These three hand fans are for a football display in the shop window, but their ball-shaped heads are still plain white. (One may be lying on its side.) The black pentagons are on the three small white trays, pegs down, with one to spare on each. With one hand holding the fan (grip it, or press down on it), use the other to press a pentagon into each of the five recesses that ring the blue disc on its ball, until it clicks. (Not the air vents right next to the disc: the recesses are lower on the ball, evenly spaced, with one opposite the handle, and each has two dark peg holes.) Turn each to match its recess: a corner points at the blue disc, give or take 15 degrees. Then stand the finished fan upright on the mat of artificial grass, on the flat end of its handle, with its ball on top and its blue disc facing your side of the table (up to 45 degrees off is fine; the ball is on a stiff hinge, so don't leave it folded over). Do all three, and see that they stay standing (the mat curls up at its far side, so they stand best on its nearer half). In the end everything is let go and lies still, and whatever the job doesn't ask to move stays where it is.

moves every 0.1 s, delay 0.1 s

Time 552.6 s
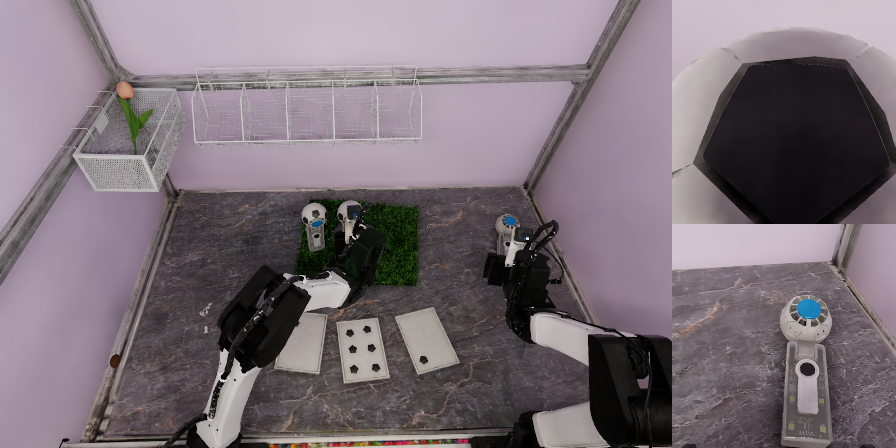C550 R604692389524540588597493477073 L506692411488521597599501512051

R522512521497503506500 L497500507516497503490
R517513517499503505500 L497497505512498501490
R510514513500502504500 L496498503508498501490
R507515510500501503500 L496499502505499501490
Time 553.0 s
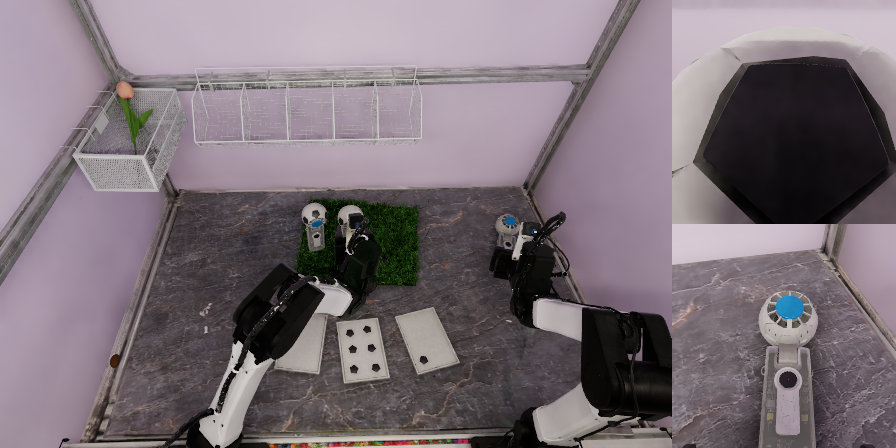C550 R610697394525545586596495474073 L506694413486510598599501514051

R507511509501501503500 L496501502503499501490
R508506509503502502500 L496502503
R507503510503502502500 L497503502
R506503509503502502500 L497503502
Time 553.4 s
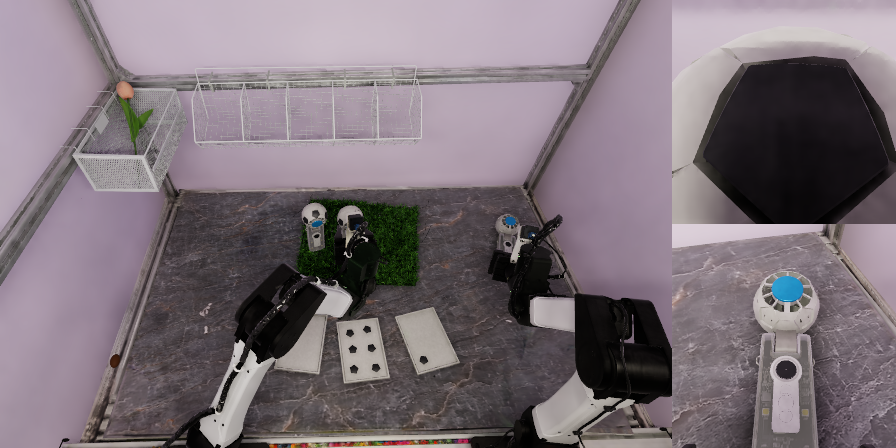C550 R611702395525546585596496474073 L506694413485508599599501515051

R507503508502502502500 L497504502
R508503508502502502500 L497505502
R507503508 L497505502
R505501507 L497505502
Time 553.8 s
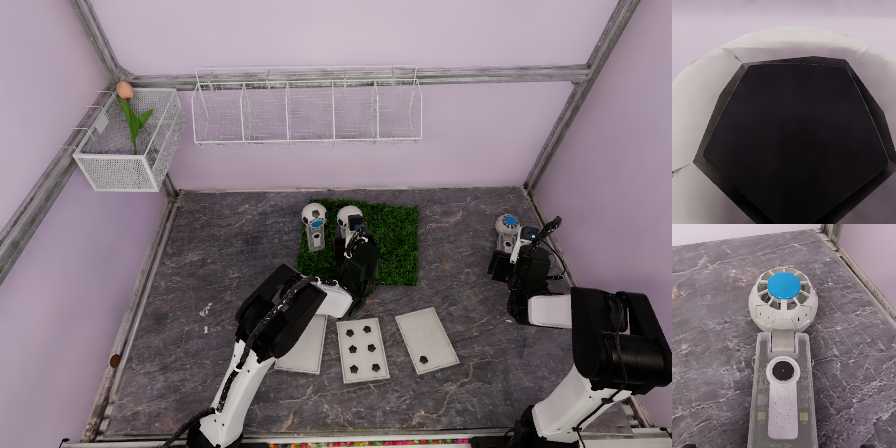C550 R612704396526546585596497472073 L506694413485508599599500515051

R504499506 L497505502
R504498505 L498505502
R504498505 L499505502
R504499504 L499505501
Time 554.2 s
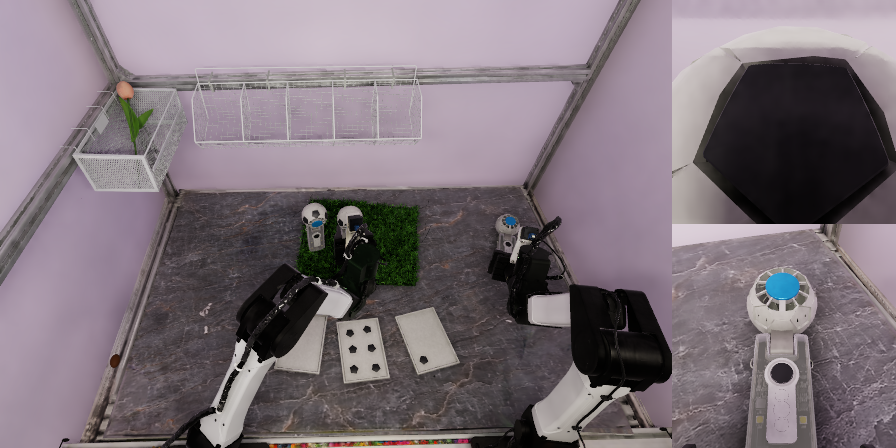C550 R612704396526545585596498472073 L506694413485506599599500515051

R503500503 L499504501
R501500502 L499504501
L499504501
L499504501
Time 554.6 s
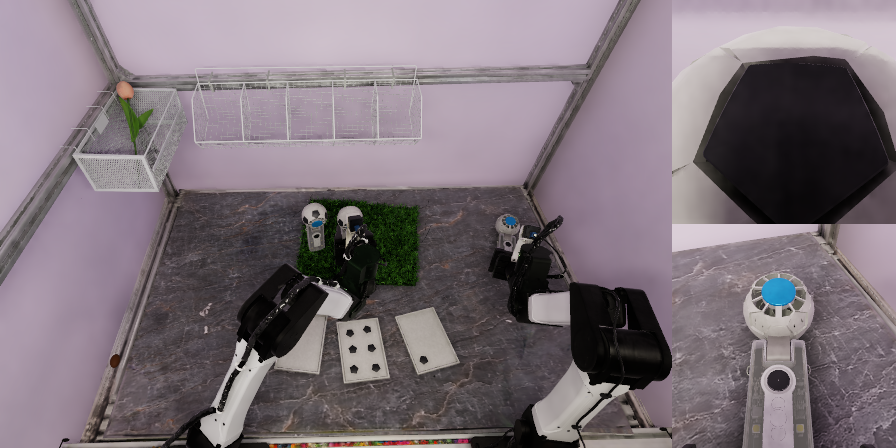C550 R613703397526545586596499471073 L506694413485506599599500515051

L499504501
L499504501
L499504501
L499504501
L499504501
L499503501
L499503501
L499503501
L499503501
L499501501
L499500500
L499499500
hold
L499499500499500501524
L499499500499500501524
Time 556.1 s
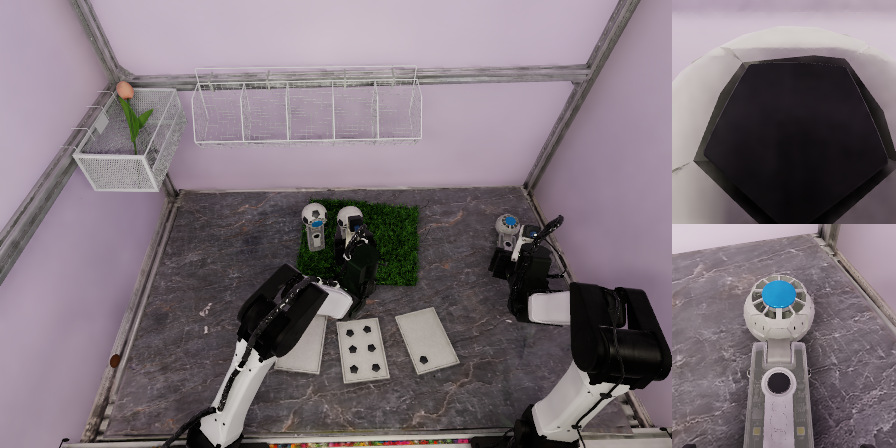C550 R613703397526544586596499471073 L506694413485506599599500515052

L499498500499500501521
L503493498
L507490497503501498500
L506489498503501497500
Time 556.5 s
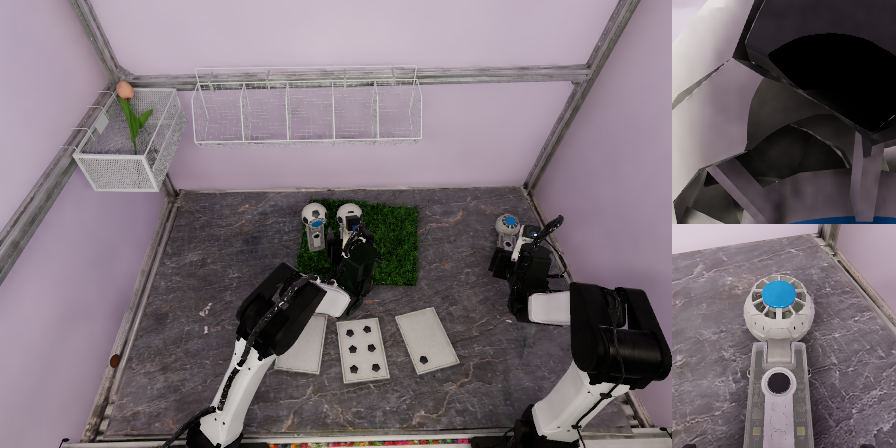C550 R613703397526544586596499471073 L503696414483509598599504517074

L507487487503501497500
L508485476503501497500
L509483464497501497500
L507474459494500495500
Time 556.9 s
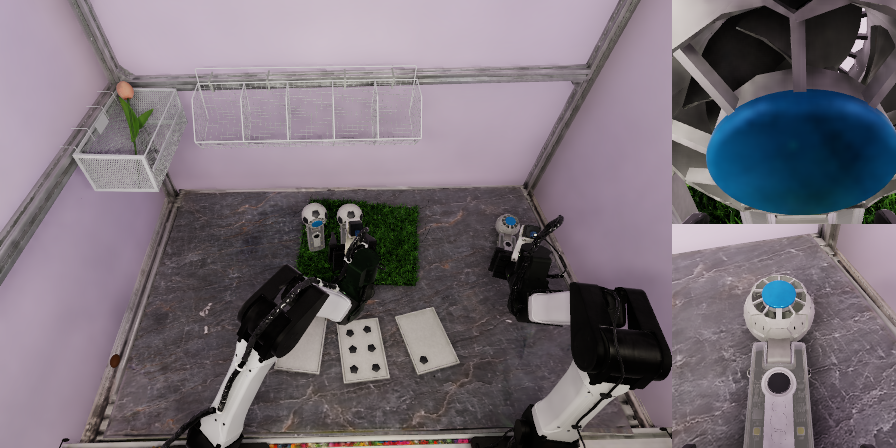C550 R613703397526544586596499471073 L505699410486511598599506514074

L504468461488498493500
L500475462482498493500
L496491462476497496500
L495504460473498498500
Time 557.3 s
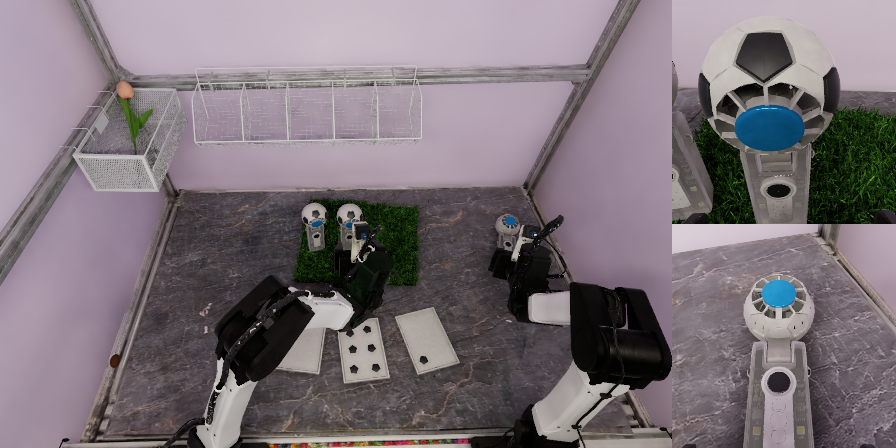C550 R613703397526545586596499471073 L509690396489526596599502511074

L497510459471499499470
L497510457470500499470
L497506456470499498484
L496504455471499497500
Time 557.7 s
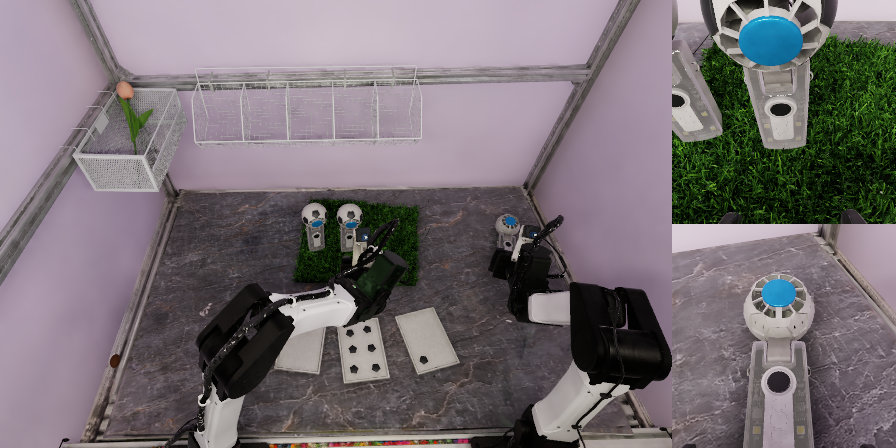C550 R613703397526545586596499471073 L510694386490549587599504509045

L495503453471499497500
L494504452471500498500
L495503453471500498500
L495501453471500497500
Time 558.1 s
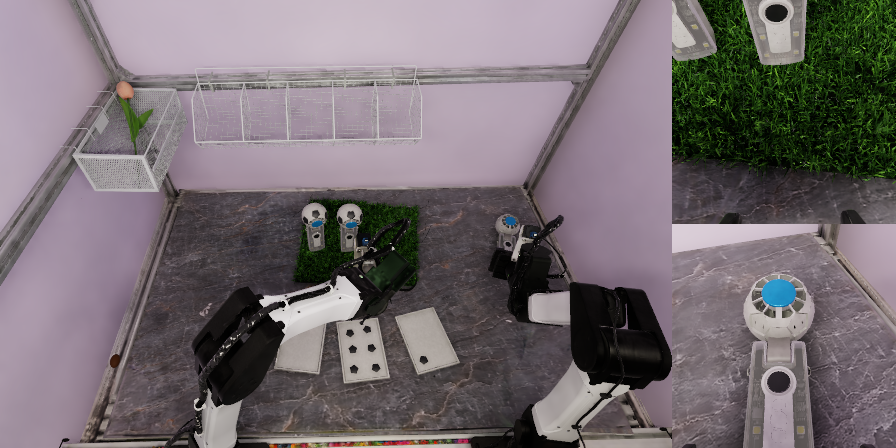C550 R613703397526545586596499471073 L511697374492572569600505507044

L496500453472499497500
L496501452472500497500
L497501452472500497500
L497502452471500498500
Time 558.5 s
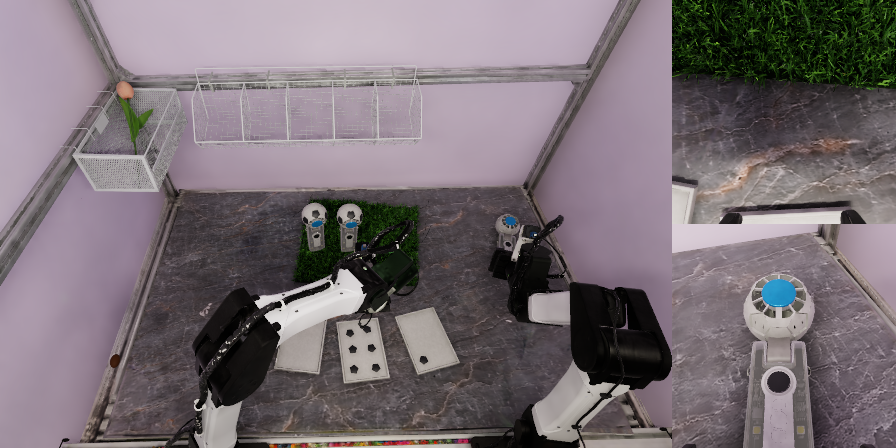C550 R613703397526545586596499471073 L512700360496590544600503504044

L497499464479499499500
L496500467480499499500
L495504469481499500500
L495504470481500501500
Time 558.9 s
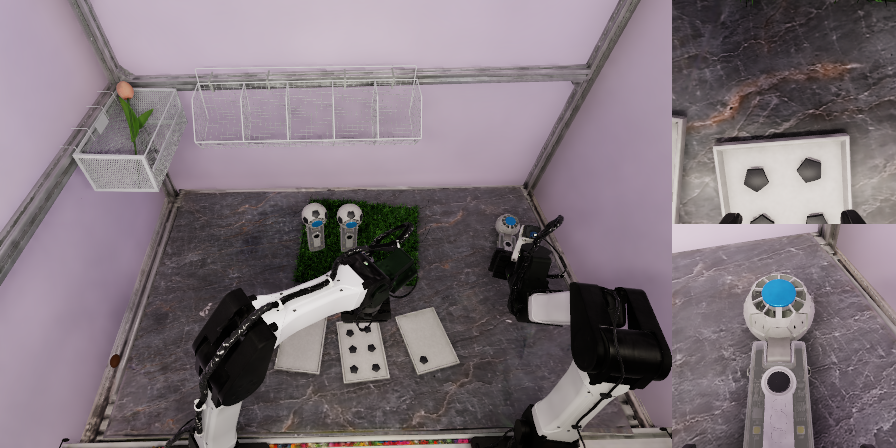C550 R613703397526545586596499471073 L512701351499597525600500503044

L496503474483499501500
L496503478485499501500
L496503481487499501500
L495502484489499502500
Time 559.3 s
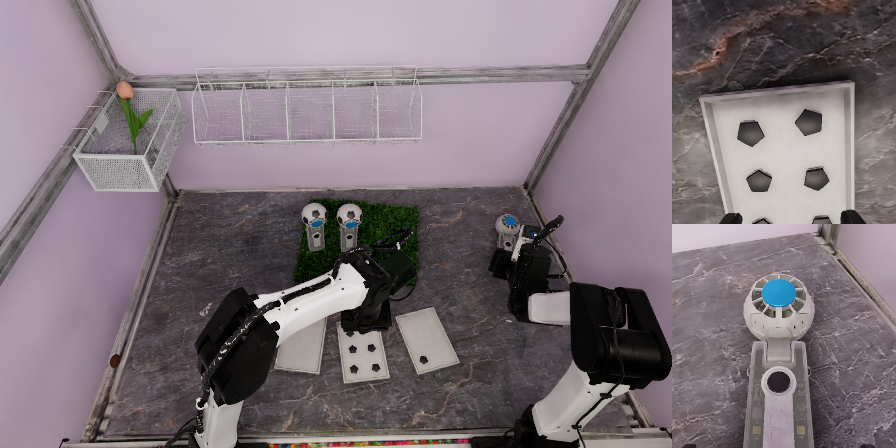C550 R613703397526545586596499471073 L513702344501599512600499502044

L496501485490499502500
L495501486491499502500
L495501486491499502500
L495500489493499502500
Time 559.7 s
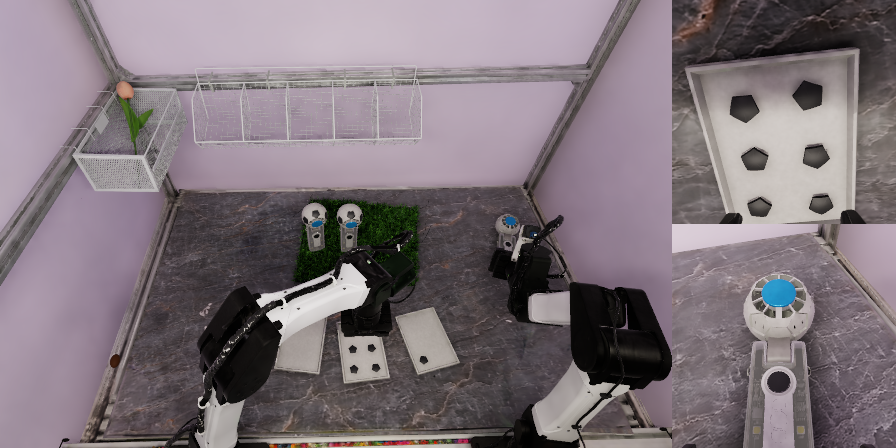C550 R613703397526545586596499471073 L513703341502600504600498502044

L494500492495499503500
L494500495496499503500
L494500496497499503500
L494499497497499503500
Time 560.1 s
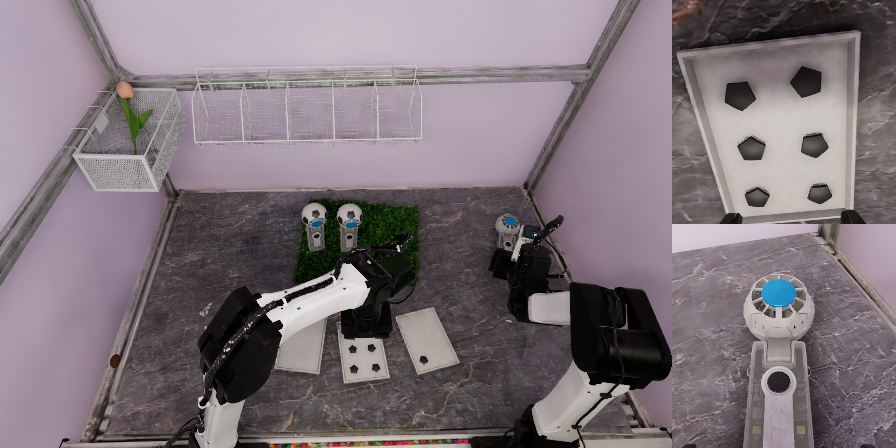C550 R613703397526545586596499471073 L513703340503600502600497502044

L494499497497499503500
L494499498498499503500
L496499499
L497499499
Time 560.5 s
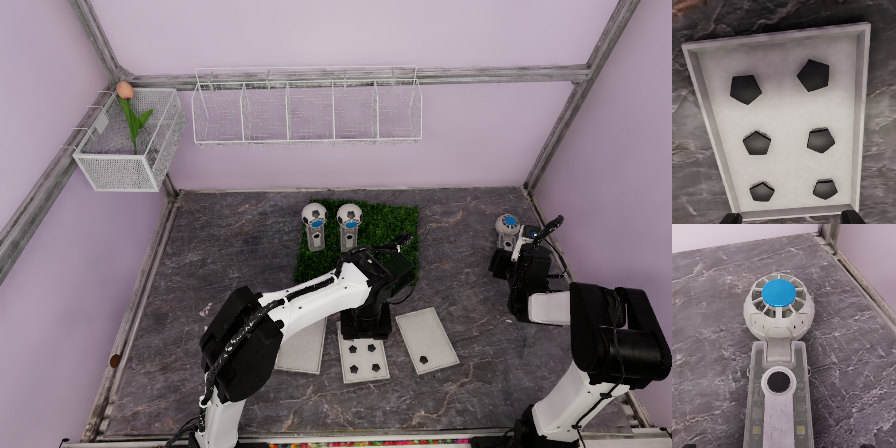C550 R613703397526545586596499471073 L512703339500600500600500502044

hold
hold
hold
hold
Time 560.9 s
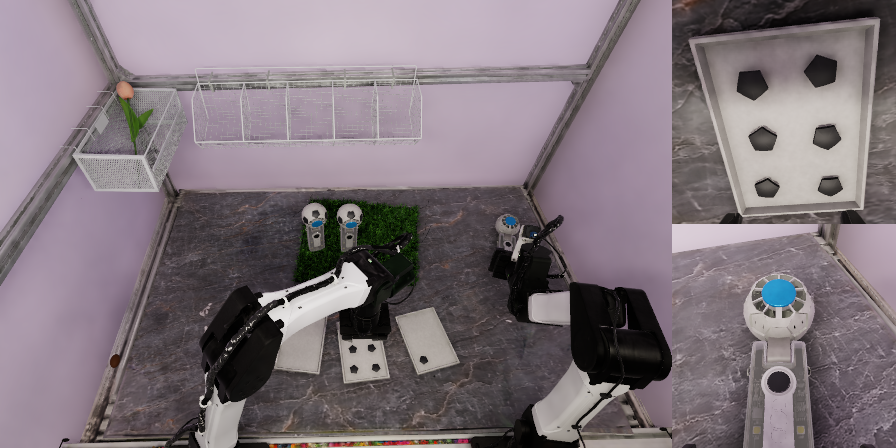C550 R613703397526545586596499471073 L512703338499600499600501502044

R501506502 L503503508501500499488
R501512505 L505506515501500499488
R502518509500499500500 L509513525502500498494
R503514513 L511516529503501498500
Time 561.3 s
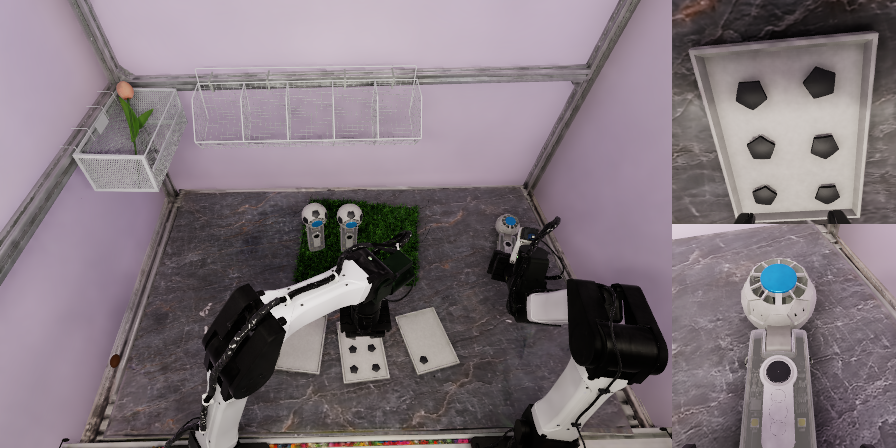C550 R613709397526548584596498472073 L512704342499600499600501505033

R503507514505498499500 L512516527503502497500
R504501513506499499500 L512515521503503497500
R504498512506499499500 L510515515504503497500
R503496511506499499500 L508514511503503497500
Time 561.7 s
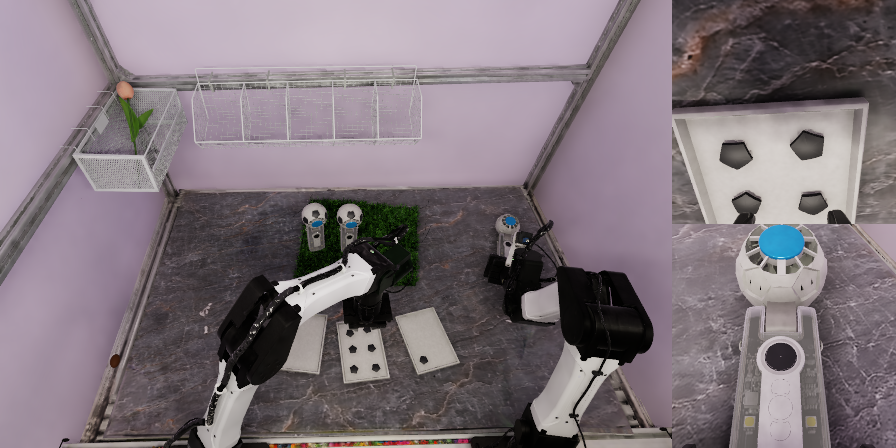C550 R613715400525549584596499472073 L514710348500600500600500506033

R503495510505499499500 L507513509503503497500
R503496508504499499500 L504514507502502498500
R503496507504500499500 L503515505502502499500
R503497507504500498500 L502516503
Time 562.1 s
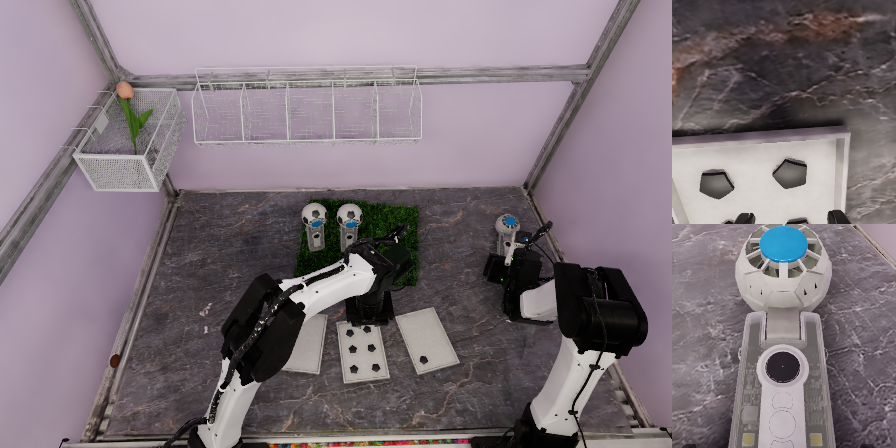C550 R614716401524548585596500473073 L516712351503600502600497505033

R502498506503500498500 L501516503
R502498506503500499500 L501515503
R502496505503499499500 L500512502
R502495505503499499500 L499510501
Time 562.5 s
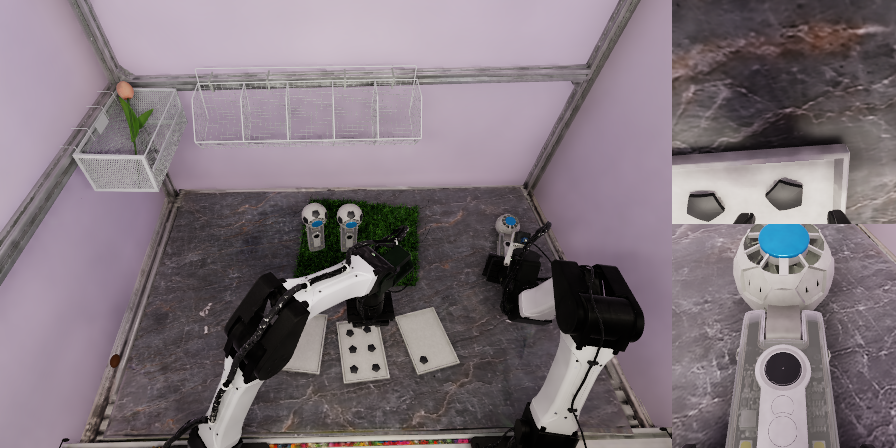C550 R614717402524547585596499473073 L517715352503600502600497506033

R502494504503500499500 L499508500
R502494504503500498500 L498507500
R502495503503500498500 L498507500
R502495503503500499500 L498507499
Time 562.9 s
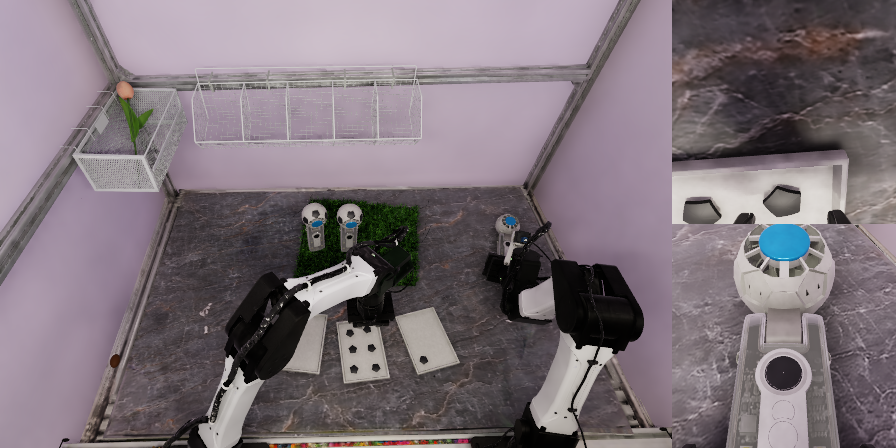C550 R614717403524547585596500473073 L517715352503600502600497505033

R501496502 L498505499
R501496501 L500503501
R501498501
hold
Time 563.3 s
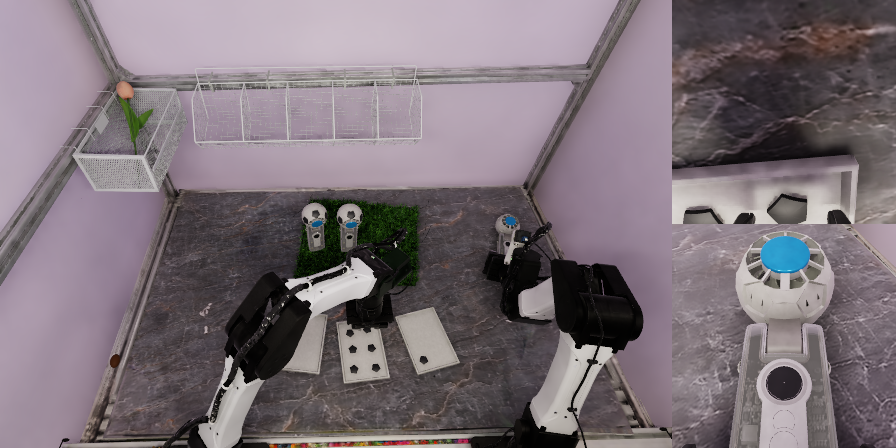C550 R614716403524545586596499473073 L516717352503600502600497504033

hold
hold
hold
L499504497
L499508494498501501500
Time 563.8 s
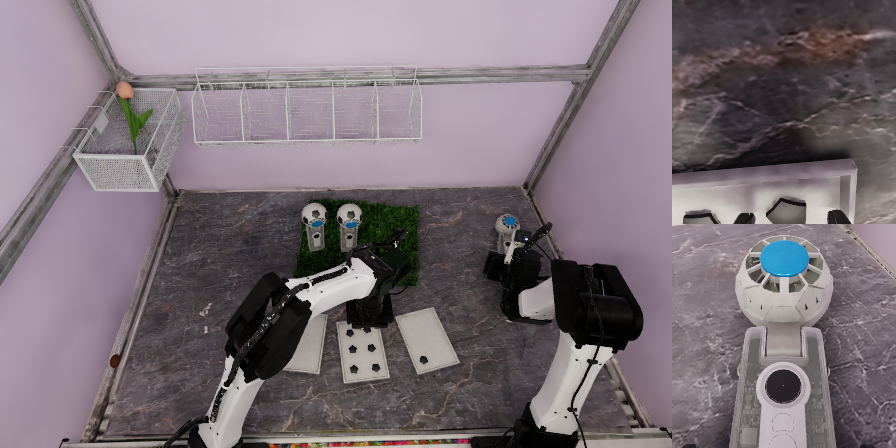C550 R614715404524544586596499473073 L516717352503600503600497503033

L498512494497501502500
L499512495497500502500
L499510496
L499510496498500502500
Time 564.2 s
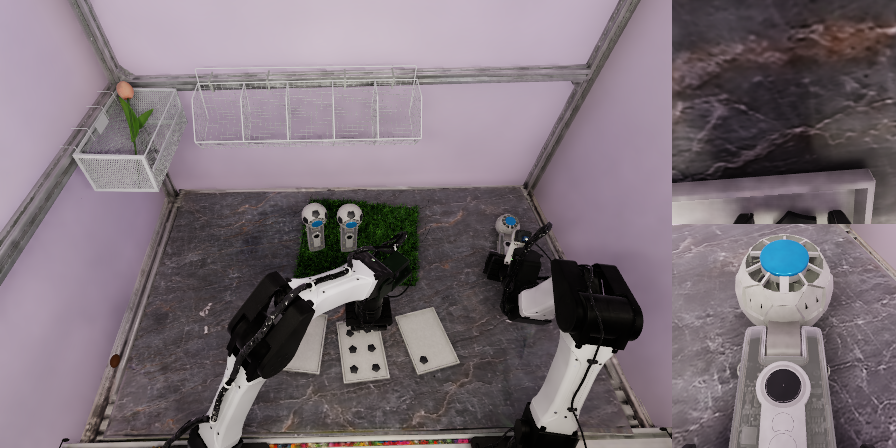C550 R614716404524545586596499473073 L516719351501600502600499503033

L498513495497500503500
L498515495497500503500
L497515495497500503500
L497515496497500503500
L498513496497500503492
L498512496497500502492
L499511496497500501491
L500510497498500501495
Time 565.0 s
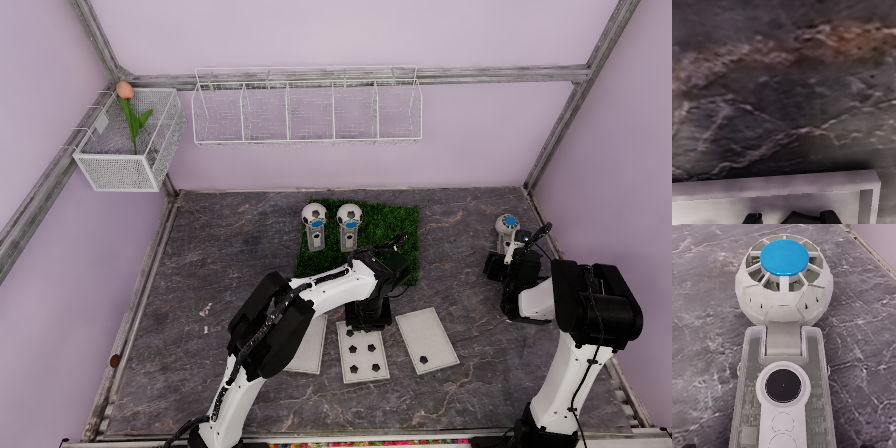C550 R614716404524545586596499473073 L515719351500600502600500503025

L501510496498500501494
L501510496
R500500499500500500460 L500510496498500501492
R500500499500500500460 L500510496498500501493
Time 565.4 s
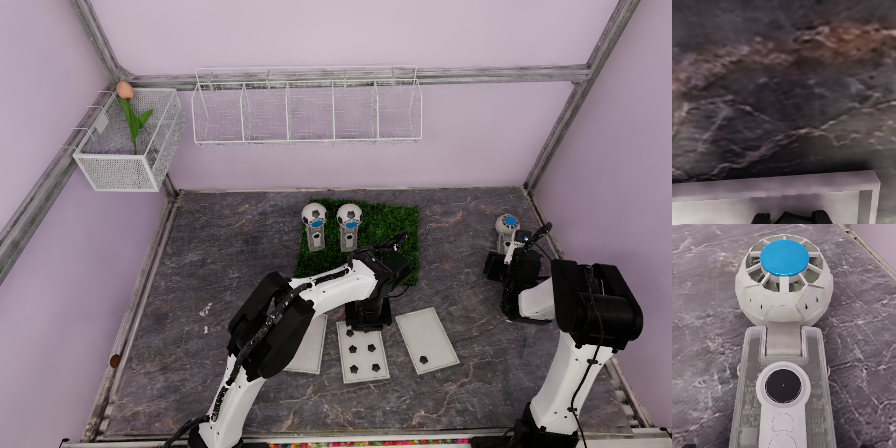C550 R614716404524545586596499473063 L515719351500600502600500503018

R500500499500500500460 L500510496498500501495
R500500499500499500460 L500510496498500501495
R500500500500499500460 L500509496498500501495
R499500500500500500460 L500509496498500501505
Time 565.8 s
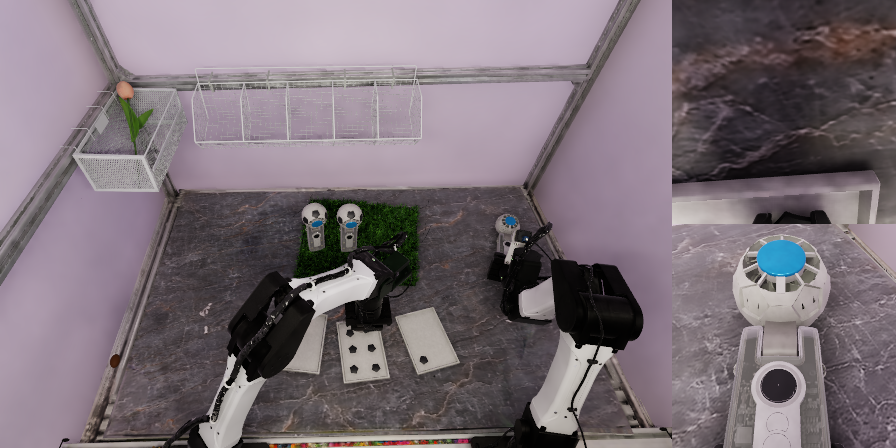C550 R614715404524544586596500473047 L515719351500600502600500503018

L500509496
L500509496
L500509496
L500509496
L500509496
L500509496
L500509496
L500509496
L500509496
L500509496
L500509496
L500509496
L500509496
R499489497 L499503499
R497479495499499500490 L499498502498499501500
R496467489 L499487502498499500500
R494457484 L500476500499500498500
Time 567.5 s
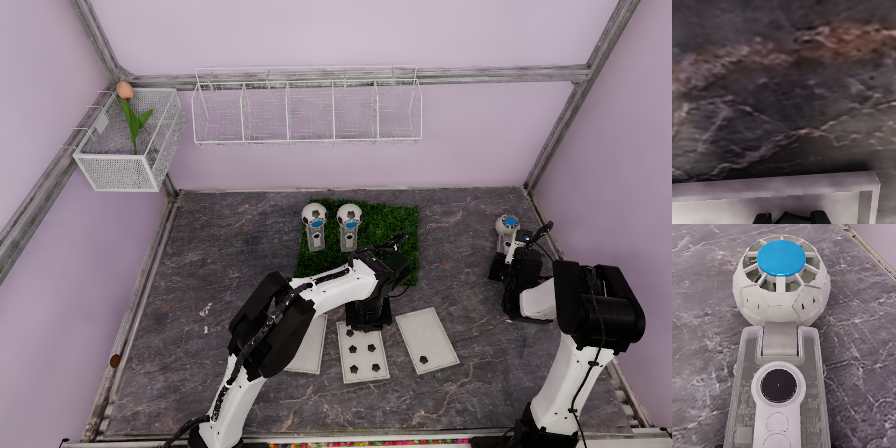C550 R614715403524546585596499473047 L515719351500600501600500503018

R493452480502495501490 L502465504502501494500
R492454479502490503490 L505453508505502491500
R485462478501483505490 L508442513508503488500
R478469478499478507490 L512432516510503485500
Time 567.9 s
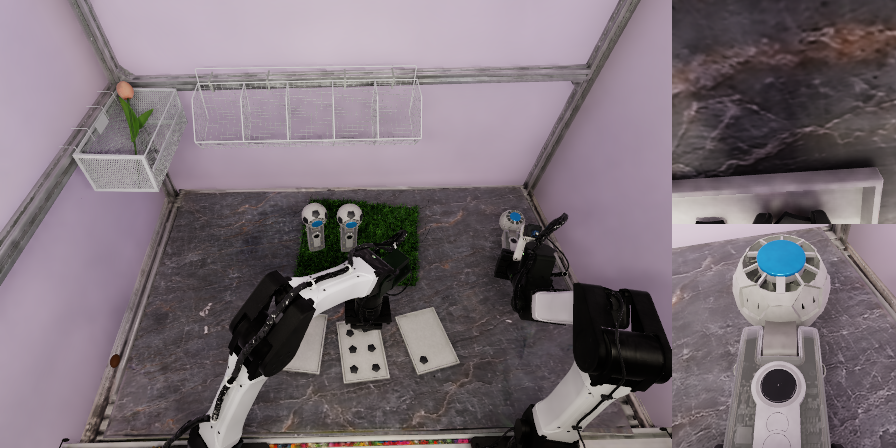C550 R613702397520547586597501477047 L515717352500600501600500502018

R469477479498474508490 L514429520511503483500
R461481480498471509490 L514431521511504483500
R456484481498469510490 L514436522510504484500
R454486481499469510490 L515438522510504485500
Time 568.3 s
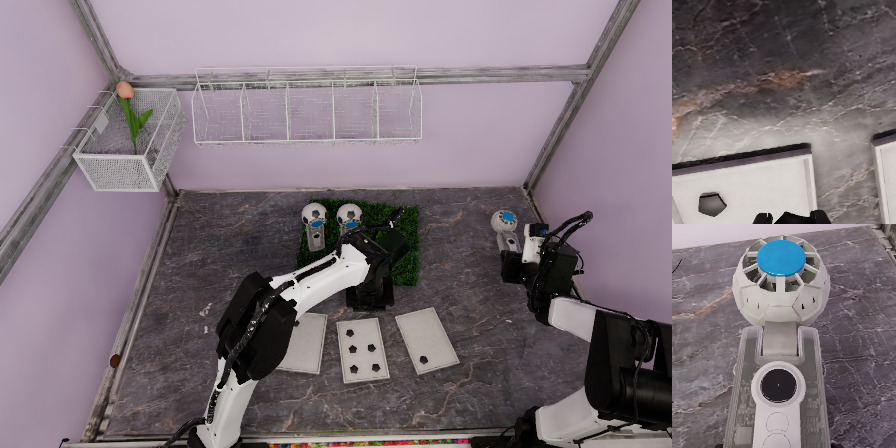C550 R606697390495552586599510500047 L519703359513599510599487499018

R453485481500469510490 L517438523510504484500
R453483483501469510490 L518439524510505484500
R452481484502469511490 L518443525510505484500
R452479485503469511490 L519448526510505485500
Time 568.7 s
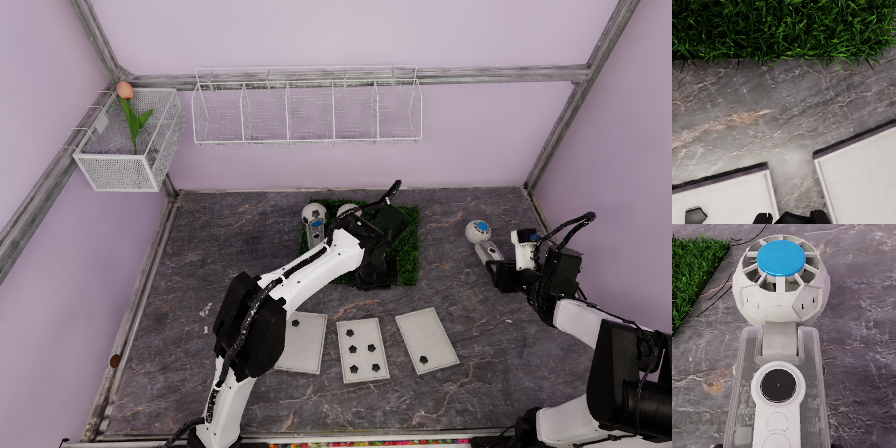C550 R595698385471555578596521521047 L523692367524595518597477495018

R453478487504469511490 L521457527509505486500
R453479487504469511490 L524464529509505486500
R453484486503469512490 L525469530509505486500
R453489485502469512490 L526469529509505486500
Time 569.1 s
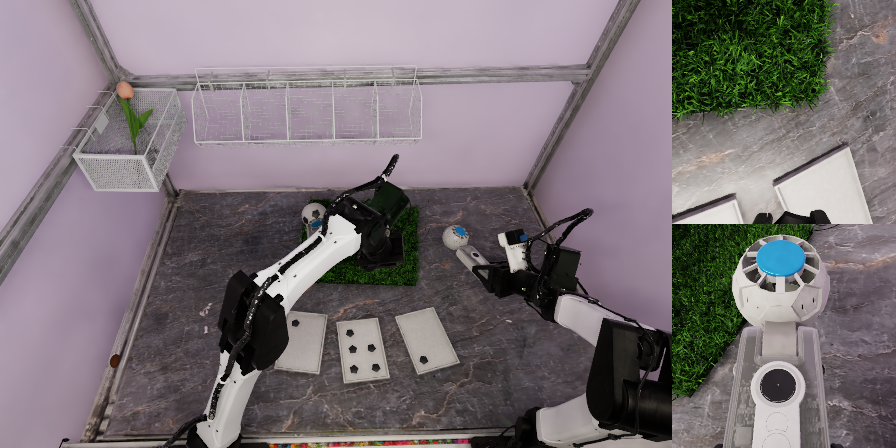C550 R585696381448552568585530543047 L529683376534591525594467490018

R463490487502476510490 L521470523508504487500
R470489489502480509490 L521478517508504488500
R476487491503484508490 L519485512507504490500
R479487494504485507490 L520489512507504490500
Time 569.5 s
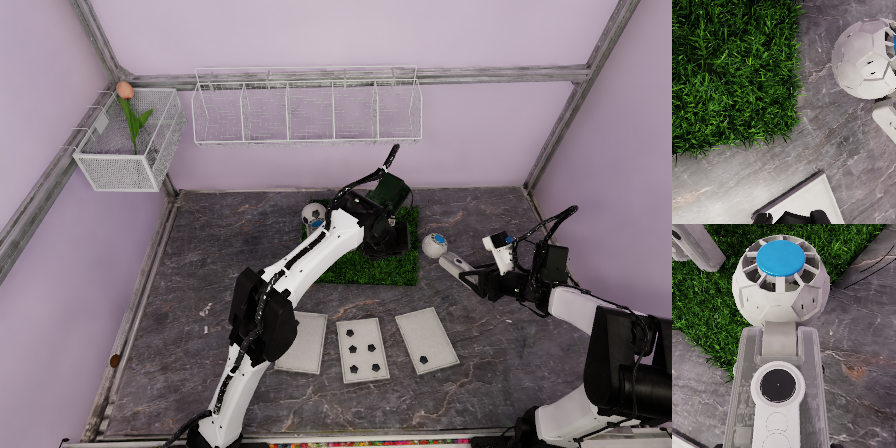C550 R576698378432549554572537558047 L534681383542586529591460486018

R481488494503487507490 L519494511506503491500
R483488494503488507490 L517494509505503492500
R485488495503489506490 L516491508505503492500
R485488495503490506490 L515488507505503492500
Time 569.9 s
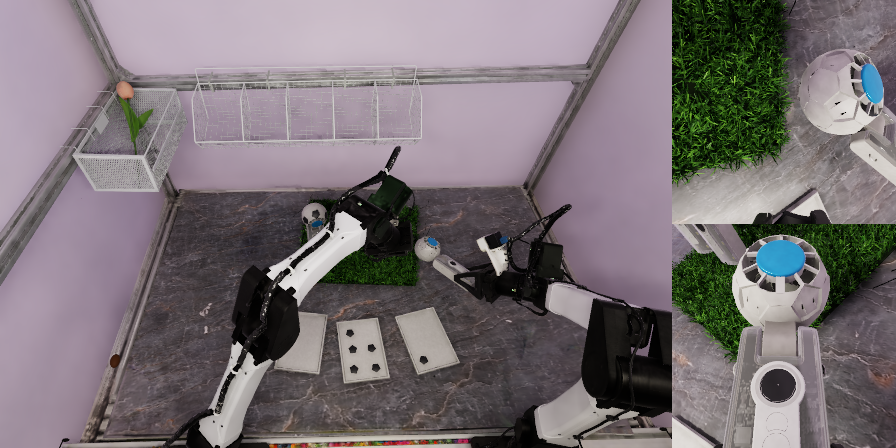C550 R573699377427548549568539562047 L537685385545584530590458484018

R485487495503490506490 L514487506505503493500
R485487495503490507490 L513489506505503493500
R487487496503491507490 L513489506504503493500
R488487496503492506490 L511487504504502494500
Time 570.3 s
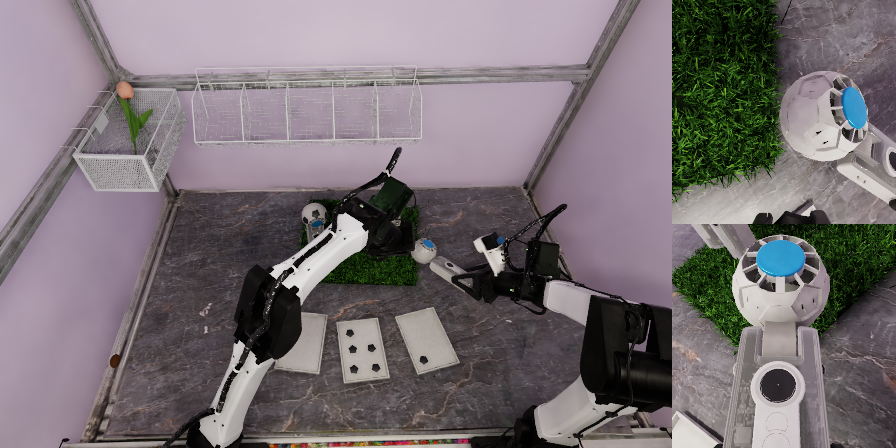C550 R571699377425547546565540565047 L539686387547583531588457483018

R489486496503493506490 L509485503504502494500
R490486497503494506490 L508483502504502494500
R491486497503494506490 L507482502504502494500
R491486498503494505490 L507481501504502495500
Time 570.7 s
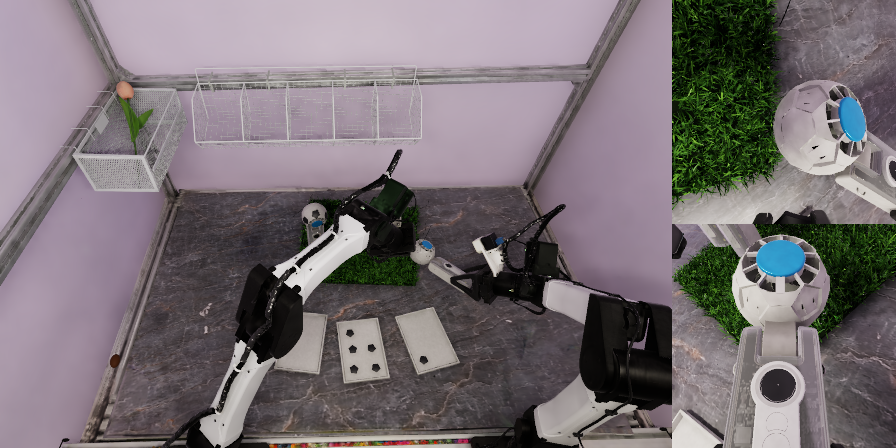C550 R571699377423546545563540566047 L540688388547583531588456483018

R492487498503495505490 L507480501504502495500
R494491498502496504490 L506480501503502495500
R496495497501498503490 L505481501503502496500
R498498498 L504482501503501496500
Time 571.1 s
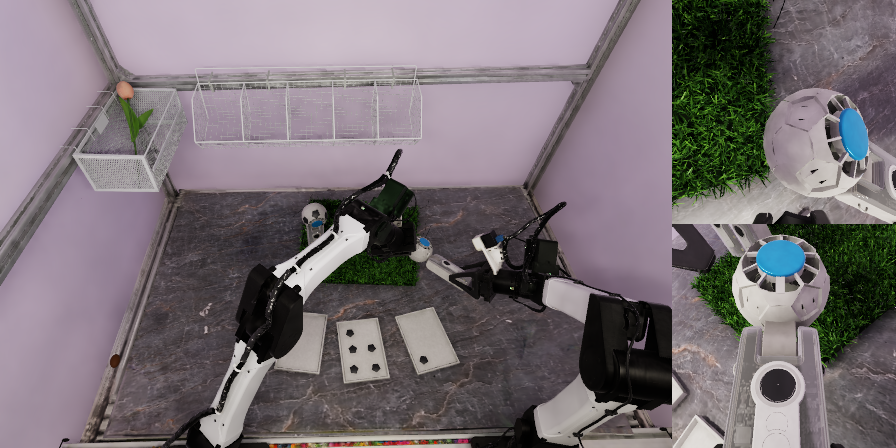C550 R569696376420542542558541570047 L541687388549582531587455481018

R500499499 L502484501503500497500
L501488500
L500489499
L499490499
